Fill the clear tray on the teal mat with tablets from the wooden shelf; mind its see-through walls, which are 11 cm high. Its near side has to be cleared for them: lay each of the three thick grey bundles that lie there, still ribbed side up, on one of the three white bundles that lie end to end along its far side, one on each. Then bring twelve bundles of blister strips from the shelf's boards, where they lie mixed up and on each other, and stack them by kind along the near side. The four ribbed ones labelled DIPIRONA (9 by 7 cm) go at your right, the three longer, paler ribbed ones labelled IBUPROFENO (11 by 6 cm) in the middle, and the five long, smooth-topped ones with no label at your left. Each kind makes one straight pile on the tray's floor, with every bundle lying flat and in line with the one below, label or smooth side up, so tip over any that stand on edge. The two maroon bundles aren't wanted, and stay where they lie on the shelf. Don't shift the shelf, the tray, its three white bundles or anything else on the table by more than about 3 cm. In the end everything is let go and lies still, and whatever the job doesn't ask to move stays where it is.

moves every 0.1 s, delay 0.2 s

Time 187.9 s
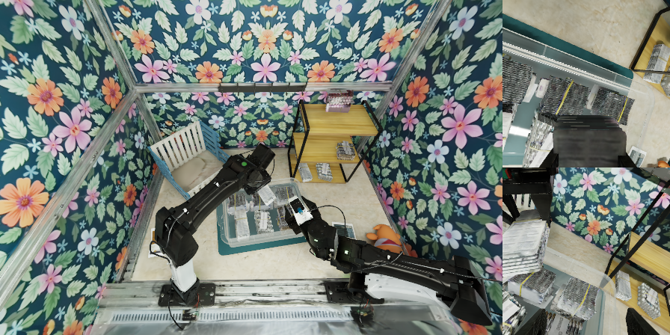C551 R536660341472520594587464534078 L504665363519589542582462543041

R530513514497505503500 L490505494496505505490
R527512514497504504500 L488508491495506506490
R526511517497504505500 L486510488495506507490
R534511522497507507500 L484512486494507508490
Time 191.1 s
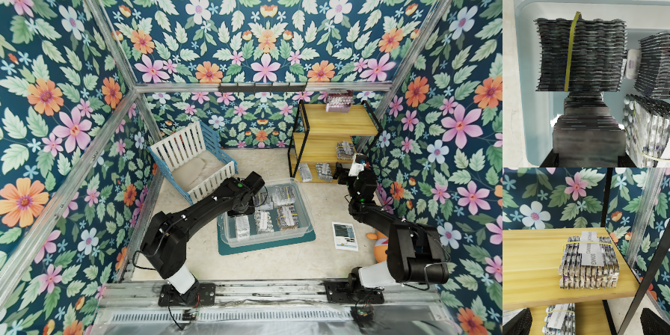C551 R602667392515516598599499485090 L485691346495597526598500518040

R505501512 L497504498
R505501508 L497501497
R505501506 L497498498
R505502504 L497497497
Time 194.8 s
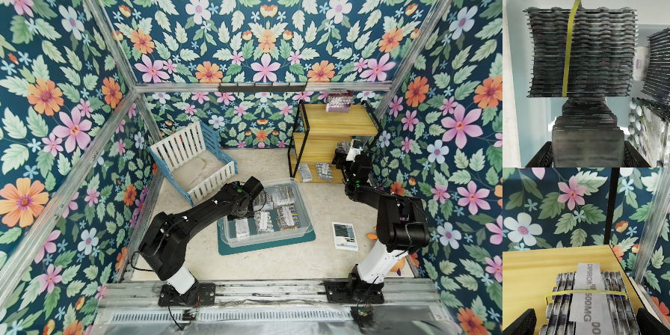C551 R606667412515514598599501485083 L485695346496596527599500516057

R499506499
R499506499
R499505499
R499505499
R499504499
R499504499
R499504498
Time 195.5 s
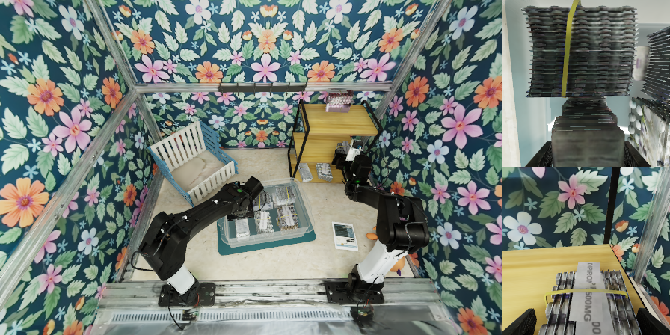C551 R606668412515514598599500485083 L485695346496596527599499516057

R500504498
R500504499
hold
hold
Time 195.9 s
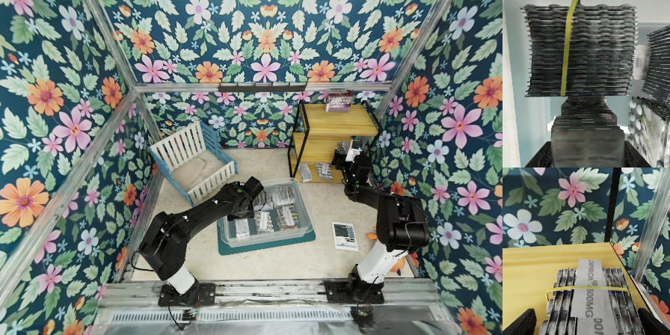C551 R606669412515515598599500485083 L485695346496596527599499516057

hold
R500500500500500501467 L500485499
R500500500500500501467 L500470499
R500500500500500501482 L501464501
R500500500500500501487 L501456503
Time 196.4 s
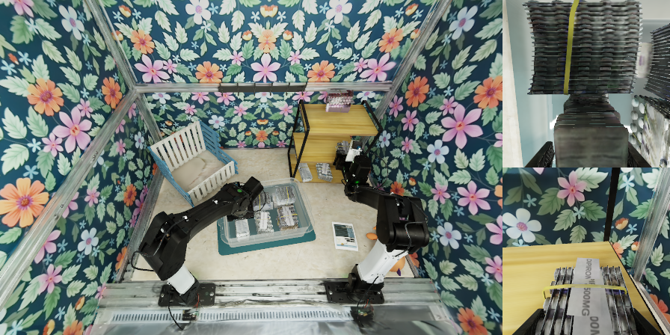C551 R606669412515515598599500484064 L484694345495597525599501516057

R499500500500500501487 L499454499
R500500500500500500487 L499453499501499499500
L499454500500498498500
R499491499 L499461500499496496534
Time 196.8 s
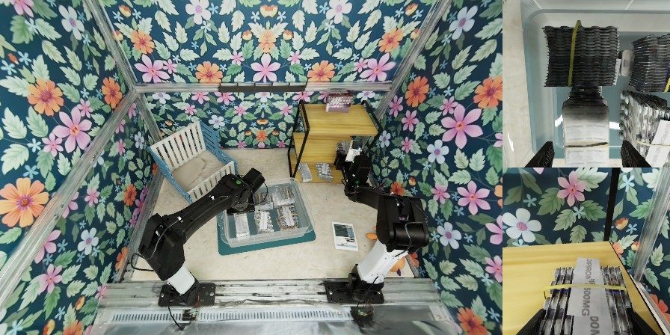C551 R606669412515515598599500484064 L486680347497596527599499516057

R499483498 L501466500499495495534
R488478491500498499490 L502471501499493494518
R478474483500496498490 L504472503499492492500
R467474476501494496490 L505475504499492492500
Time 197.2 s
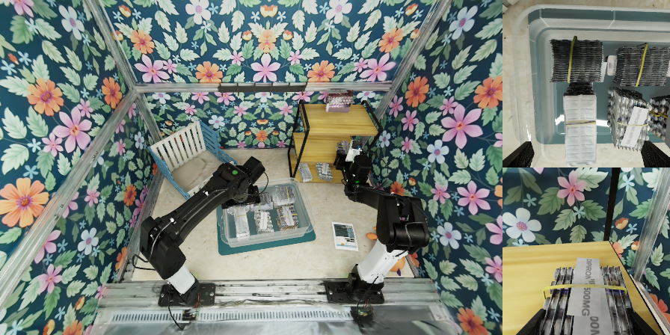C551 R605669411515517597599500484064 L487669347500596528598495518091

R464473473503494495490 L506477504500492491500
R470474476504495494490 L506481503500493492500
R472474476505495494490 L506482504501493492500
R472475475505495494490 L506482505501493492500
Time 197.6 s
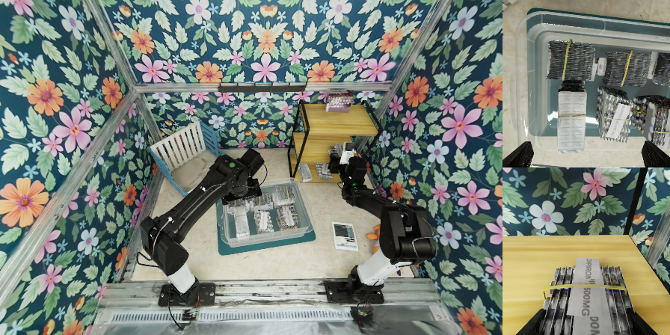C551 R593667404507521598600497493064 L488663348505596527597488524091

R468476473506495493490 L507481506501493492500
R478475481506497495490 L505485505501494493500
R479476482507497495490 L506485505502494493500
R478477480507497495490 L505485505502494493500
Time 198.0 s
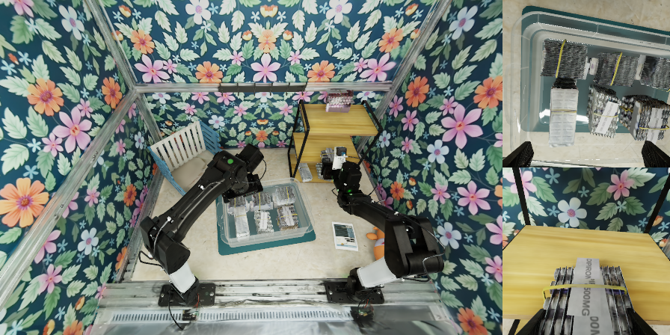C551 R581666396500521598600492501064 L490659349509596527595483528091

R472479474506496494490 L507482507503494492500
R476477480507496495490 L506484507503495493500
R478476481507496495490 L506485506502494493500
R477479480507496495490 L507485506502494493500
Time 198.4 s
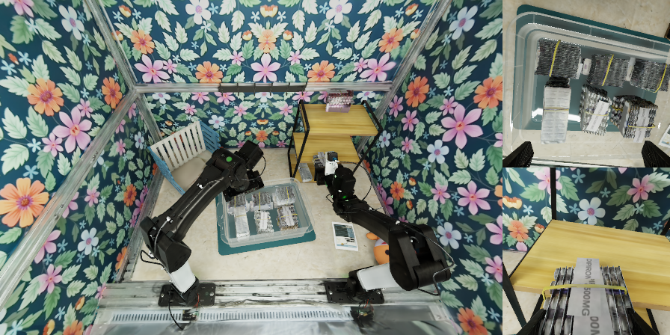C551 R571665390495521598599488508064 L491657350513595529593478531091

R471481475507495494490 L508484507502493492500
R476481479507496495490 L506486506502494493500
R479480480507496495490 L506486506502494493500
R479480480507497495490 L506486507503494492500
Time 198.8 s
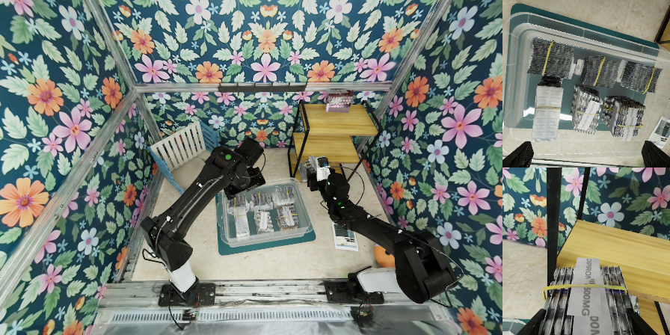C551 R561665383488521597597482516064 L493654351516594530590474534091

R471481476507495495490 L508484508503494491500
R478481481507496497490 L507486508503495492500
R480481481507497497490 L509484509504495492500
R479482480507497496490 L509485509505495492500
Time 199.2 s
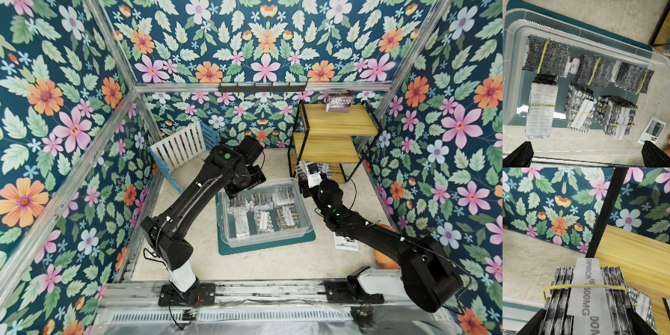C551 R551665376481521596594477524064 L494652352519594530588470538091

R472482476507495496490 L511485510505494491500
R479482481507496497490 L510486509505495492500
R481482483507497497490 L511486509505496492500
R479482482507498497490 L512486509505496492500
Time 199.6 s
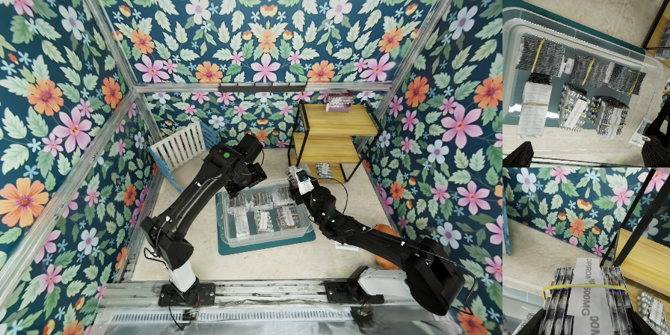C551 R541665369474520594591471531064 L495651353521593531585467541091

R471482477507496497490 L514486509505496491500
R479482482507497498490 L513486509505496492500
R481483485507498498490 L514489509505497492500
R478484484507498498490 L515491508506497492500
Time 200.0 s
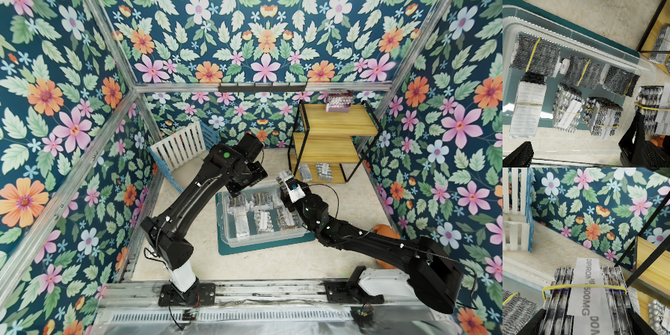C551 R531665362468520593586466537064 L496651353522592533583464543091

R471484481507496498490 L515493508505497493500
R475483485506496500490 L513494507505497494500
R481478490507498502490 L512495506505498494500
R484474494507500503490 L511498506504498495500
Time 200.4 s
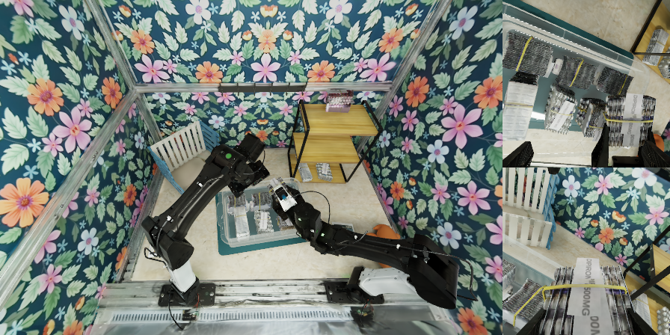C551 R522667354463521590581459543064 L499651354525591535581461544091

R482473494507500504490 L509498505504498496500
R484473495507500504490 L509494506505498495500
R487474497507500505490 L508494505505499496500
R490474499507500505490 L507493505505499496500
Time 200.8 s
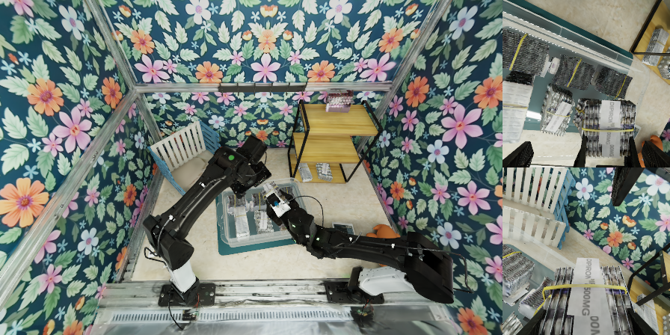C551 R517667351461521589578456545064 L500654355525591534581461545091

R491473500507500506490 L507492505505499496500
R490472499506500507490 L507492504505498496500
R490471499506500507490 L506492504505498496500
R489472499506500507490 L506492504505498496500
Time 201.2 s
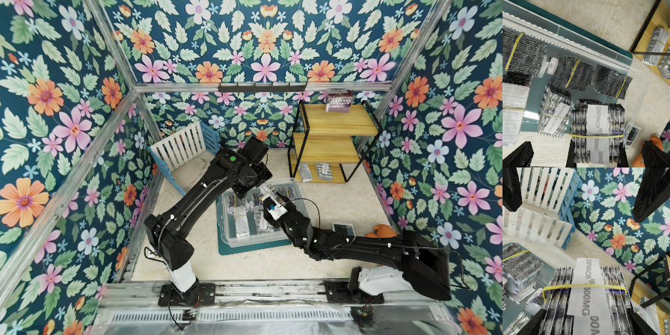C551 R515668349460521589576454546064 L501655355525590534581461544091

R492473501506501507490 L505491505505498496500
R495474502506501507490 L504489504505499496500
R497473503505502507490 L504488504505499497500
R497473504505502508490 L503488504505499497500
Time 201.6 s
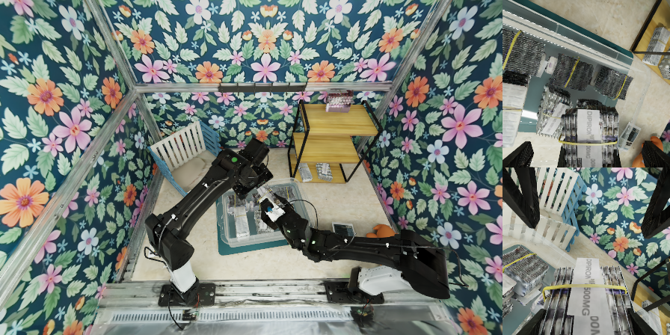C551 R513668348459521589575453546064 L502656355525590534580461545091

R497473504505502508490 L503488504505499497500
R497474504505501507490 L503489504505499497500
R497477503505501506490 L502490502504499497500
R499484502503501505490 L500491501503499498500
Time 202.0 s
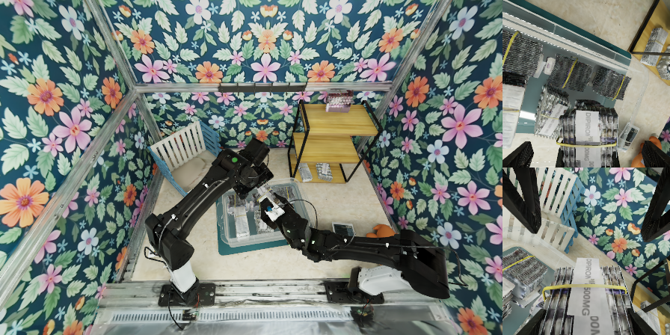C551 R512665348459518589577454545064 L503656356526590536580459544091

R500491500502500503490 L499493500
R501496500 L499496500
R501498499
hold
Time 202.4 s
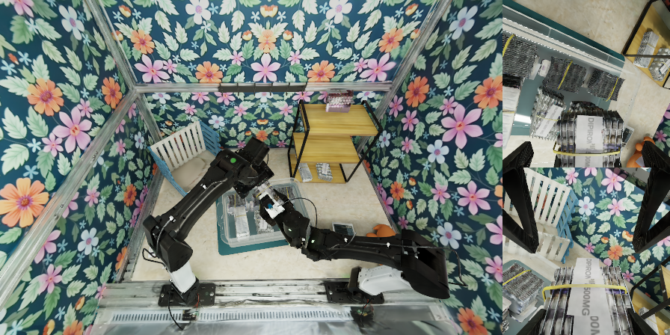C551 R512661349459514590579456543064 L503654356527588538579457544091

hold
hold
hold
hold
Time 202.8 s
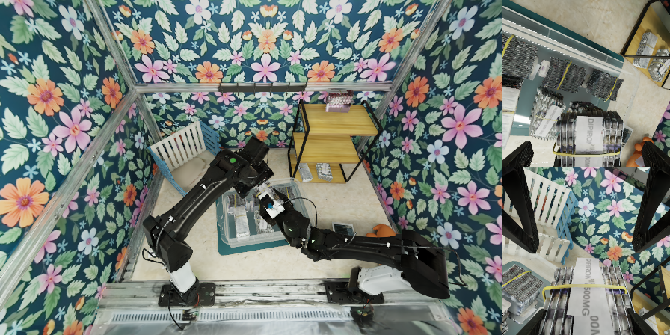C551 R512661349459514590579456543064 L503653356528588539579456544091

R500503500
R500504500
R500504500
R500504500 L500502499
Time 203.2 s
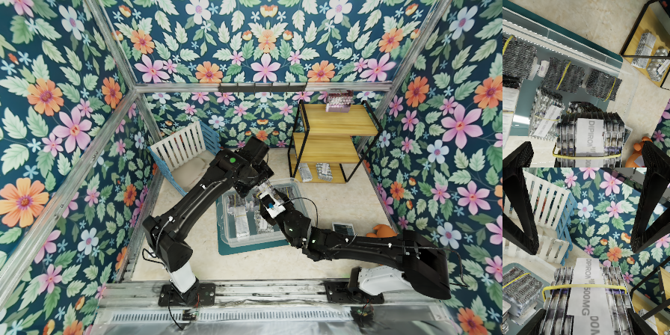C551 R512660349459513590579457543064 L503653356528588539579456544091

R500503500
R501503500 L500502499
R501503500 L507515500
R501503500 L515528501
R500502500 L514528502
L513523505
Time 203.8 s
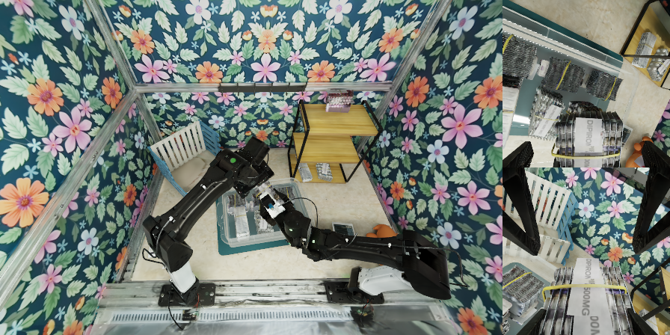C551 R512661349458514590579457543064 L504656356527589538579457544091

L512517509502499498500
L510516508
L507513505
L505509505501499500460
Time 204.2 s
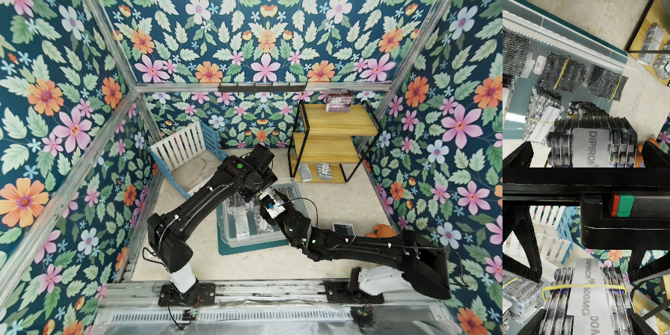C551 R512661349458514590579457543064 L507661356528588538579457543091

L503509504501499500460
L502510503500499501479
L502509503500499500490
L501508503500499501490
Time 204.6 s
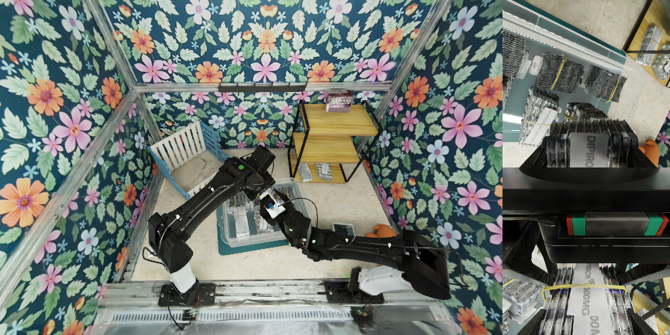C551 R512661349459514590579456543064 L508661356528588538579456543062

R498499500 L501507503500499501490
R498497500500500500526 L500505502
R498497499501500501526 L499504502
R497497499501499501518 L499503501
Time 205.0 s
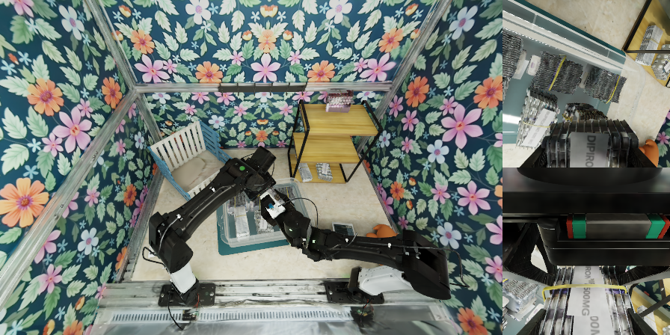C551 R513662349460515590579456542070 L508662357528588539578455543063

R498498500 L501498501
L502495500
L502495500
R508502488 L498495505
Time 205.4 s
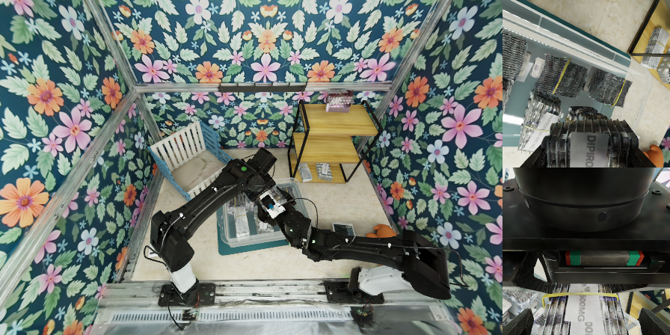C551 R512661349459513590579456543088 L508664357526589539579458545063

R515502475 L494494510
R516503474 L495494510
R530509486497503499500 L500494511
R542515500496505499500 L506496510500503501490
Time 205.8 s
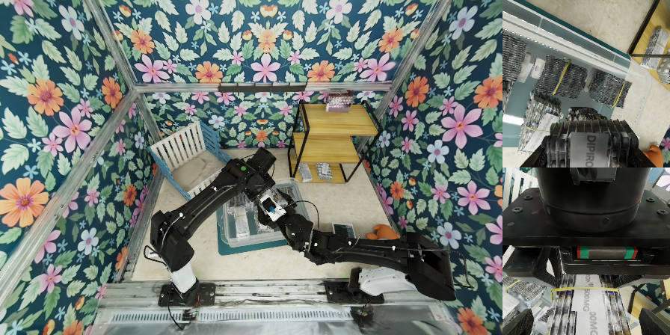C551 R513658342455511589578457545088 L507664359526588539578457545063

R551522504494506498500 L510497510501503503490
R540519504495504499500 L507498507500503503490
R534518507494503500500 L504500503500502505490
R534521511493502500500 L505500500501503506490
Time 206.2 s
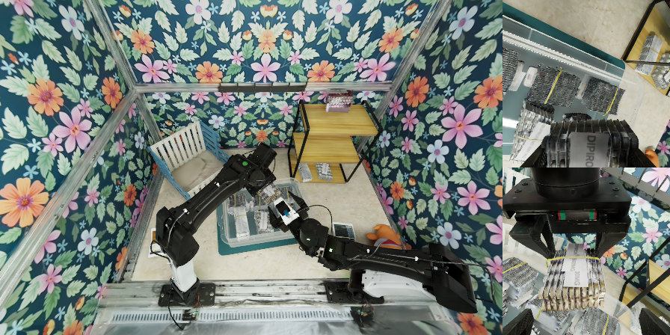C551 R526658343460511591582459540088 L509664363526588540579457544063

R541524514491502501500 L507500499501503508490
R533521510492501501500 L505500499501503507490
R528521509492500502500 L504501498501503508490
R528524511491500502500 L504502496501503509490
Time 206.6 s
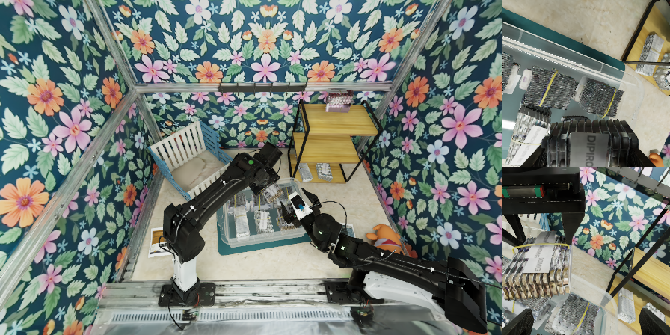C551 R538659349465512593585463537088 L513664364522589540581460542062

R535527516490501503500 L507502495502504510490
R528523511491501502500 L505502495501504509490
R524522510491500504500 L504503494501504510490
R524523512491499505500 L504503494502503510490
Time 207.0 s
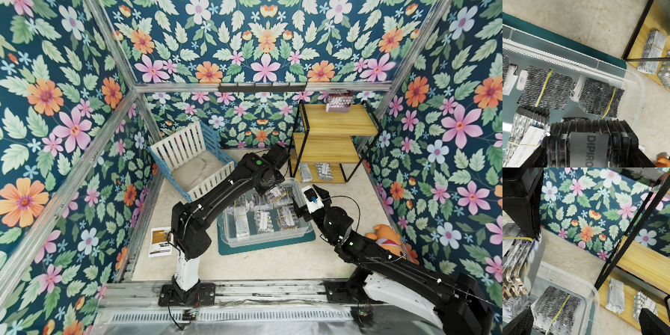C551 R549662355469515594588468534088 L516665363518589541585465539062

R533524517491502506500 L506503493503504511490
R525523512492501505500 L504504494502503510490
R520523511492500506500 L503504494502503510490
R521521514493501507500 L503504494502503511490
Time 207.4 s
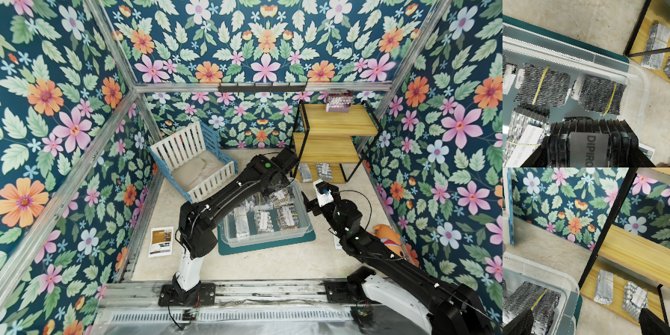C551 R560665361473519595591473531088 L520666361513589543589470536062

R530521520494504508500 L505504492502504512490
R523517515495503507500 L504503493502504510490
R521515515497502508500 L502505492502504510490
R522514517499503509500 L501505493502504511490
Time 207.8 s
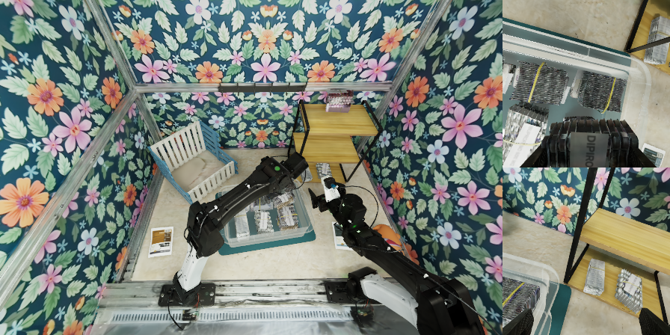C551 R569671367477524594594480528088 L524668359509589544592475532062

R529517522499506509500 L504506492502505512490
R522514516499505508500 L503505493502505511490
R519513516501505508500 L502506492501505511490
R521513519503507508500 L501506493501504511490
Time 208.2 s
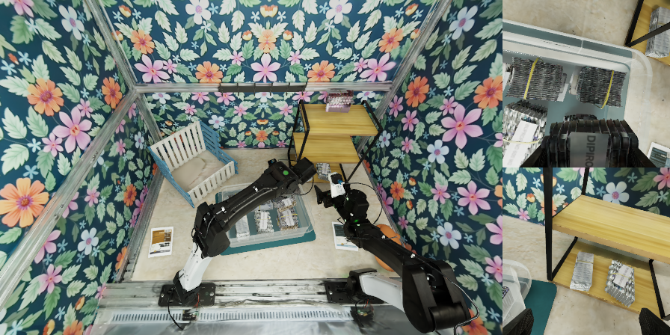C551 R577677373482526595596486522088 L528670357504589546594481527062

R526519523502509509500 L503506493502505511490
R523514519502509508500 L500507493501504510490
R519512519505509507500 L499508492500504510490
R517512522507510506500 L500508494499504510490
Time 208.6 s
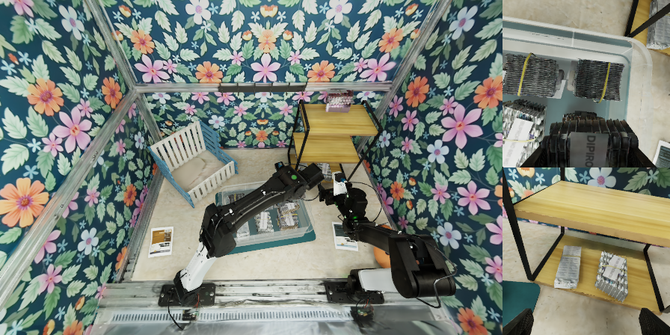C551 R583685379487527595598492515088 L531672354501588547596487523062

R520520526507513506500 L502509494499505510490
R520514520506512506500 L500508494499504509490
R519511519508512505500 L497510493497504509490
R517508519509511504500 L496510494497504508490
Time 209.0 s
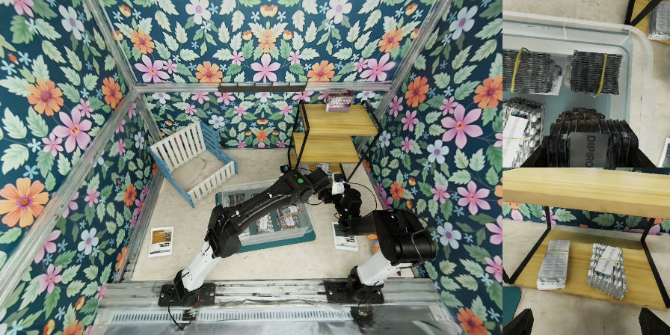C551 R586695386493527596600496508088 L534675353499589546598491520063

R516514519508510504500 L496510495496503507490
R514515514506509504500 L497511494495503507490
R512510511505508504500 L497510494495503506490
R510502506505506503500 L496507493496503506490
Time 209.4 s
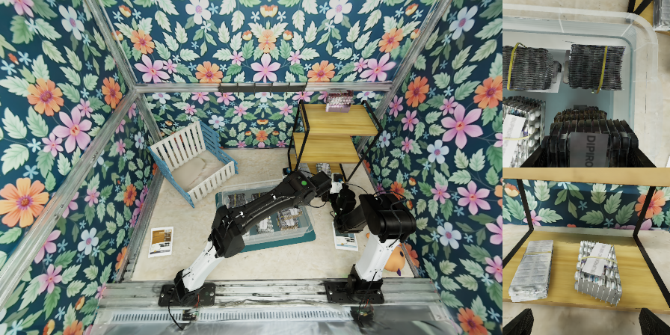C551 R589701392500522598600498501088 L535677352496589545598495519063

R508503504503505502500 L494509493493503504490
R507506503502503502500 L494511494492503504490
R506511503500503502500 L494514495491502503490
R506513502499503502500 L494515496490502503490
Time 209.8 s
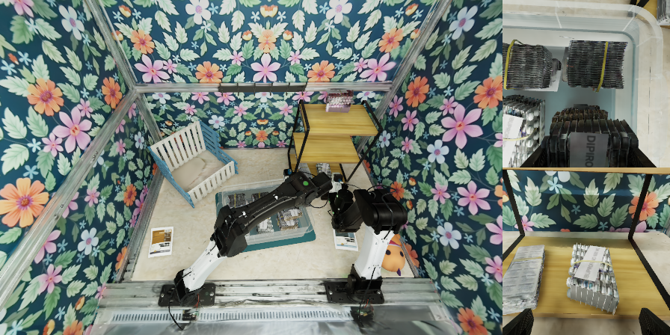C551 R591701395503517598600498497088 L535679352496591542598496518063

R505512501499503502500 L493515497490501503490
R506512501499503502500 L492515498490501503490
R506512501499502502500 L492514498490501503490
R506510500499502502500 L493509497492502503490
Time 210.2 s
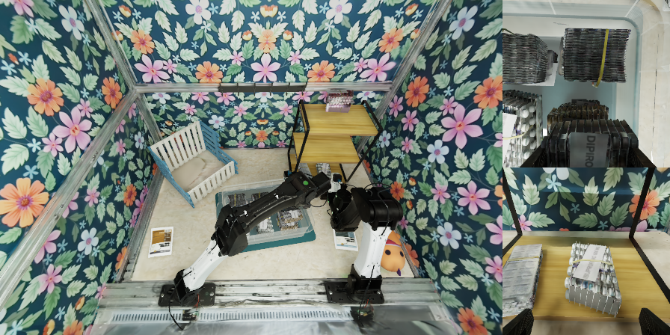C551 R591703396503517599600499497088 L536683351497593536598497517063

R505508498499502502500 L493507496494502503490
R505506497499502502500 L493506496495501503490
R505507497499502502500 L493506496496501504490
R505508497498502502500 L493506496496501504490
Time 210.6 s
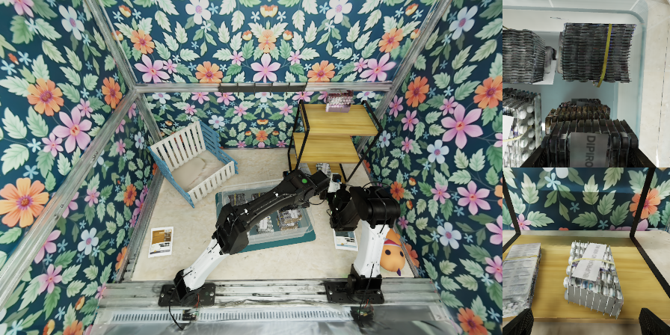C551 R591704397503516599600499497088 L536684351498594534598496517063

R505508497498502502500 L492506496496501504490
R505507497498502501500 L493505497496501503490
R504506497 L494504497497501503490
R502504497 L495504498498500503490
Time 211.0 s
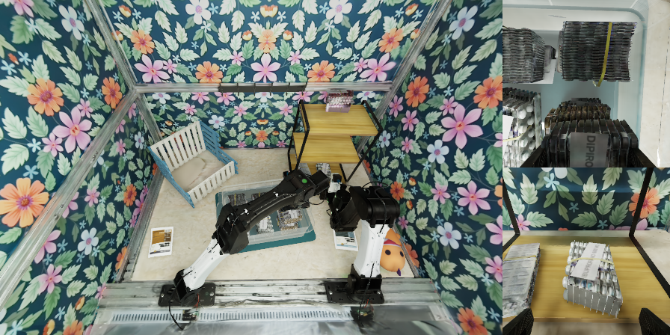C551 R591705397504517599600500496088 L535684351498595532599497517063

R501503498 L496503498
R501502498 L497502499
R500502498 L498501499
R500501499 L498501500
